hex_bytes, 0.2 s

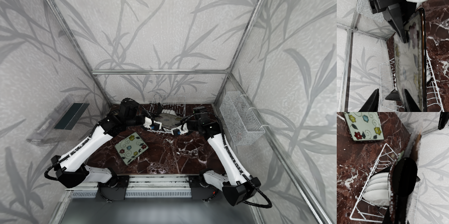R 51 590 387, -71 57 42, -23 -74 63, 8. L -69 525 388, 76 49 43, -17 79 -59, 32. Camera 905, -1 77 64, 100 1 0

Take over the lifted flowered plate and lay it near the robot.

80A8177FB7E880F7F8FFF80B8107347F4812809AA1
